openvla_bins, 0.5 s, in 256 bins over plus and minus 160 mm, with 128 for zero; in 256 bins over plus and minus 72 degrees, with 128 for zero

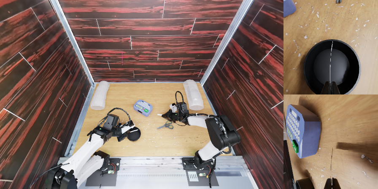R 174 174 923, -70 11 71, 61 61 51, 0. L -91 265 798, 60 29 75, 40 70 -59, 0. Camera 876, -1 -63 -77

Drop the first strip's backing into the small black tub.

128 142 144 128 129 129 0 128 127 127 128 128 128 0
